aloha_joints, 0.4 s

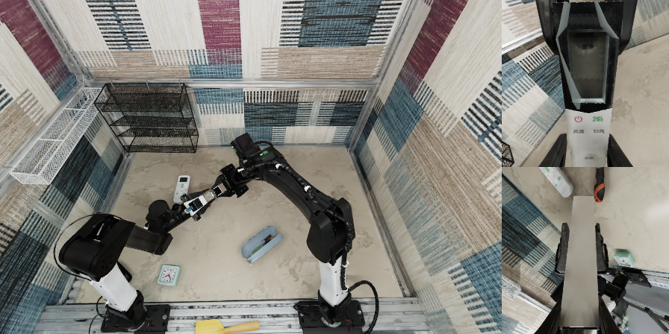R joints 36 110 107 -56 -38 85, 325 48 236, -3 74 -68, -65 -53 -55, 28. L joints -19 100 26 74 32 34, 357 91 160, 63 -78 -2, -65 -52 -55, 37. Camera -114 -61 890, 64 0 -77, -2 -100 -1
[-0.326, 1.740, 0.450, 1.284, 0.559, 0.598, 0.41, 0.623, 1.927, 1.875, -0.977, -0.663, 1.482, 0.30]

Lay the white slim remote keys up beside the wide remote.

[-0.327, 1.740, 0.451, 1.281, 0.561, 0.598, 0.17, 0.622, 1.927, 1.875, -0.972, -0.664, 1.480, 0.16]
